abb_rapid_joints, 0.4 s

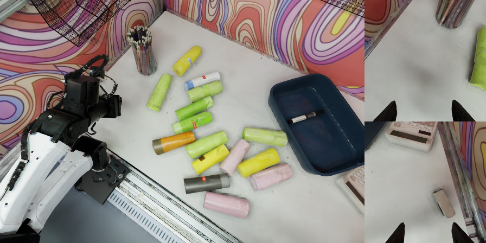R joints -61 54 38 -47 -25 -43, 168 -459 129, 57 -14 -81, -21 -98 2, 53. L joints 14 26 23 -45 -11 -11, 179 378 114, 60 33 -73, 49 -87 1, 59. Camera 42 -5 699, 32 22 -92, 55 -84 -1
T_ROB_R: MoveAbsJ [-60.9,53.6,37.5,-47.2,-25.3,-42.9], vmax, fine, tool0;
T_ROB_R: g_MoveTo 53.4;
T_ROB_L: MoveAbsJ [13.7,25.8,23.0,-45.1,-11.0,-11.3], vmax, fine, tool0;
T_ROB_L: g_MoveTo 59.4;

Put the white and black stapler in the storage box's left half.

T_ROB_R: MoveAbsJ [-78.3,67.2,38.2,-46.6,-38.1,-70.6], vmax, fine, tool0;
T_ROB_R: g_MoveTo 53.7;
T_ROB_L: g_MoveTo 60.6;
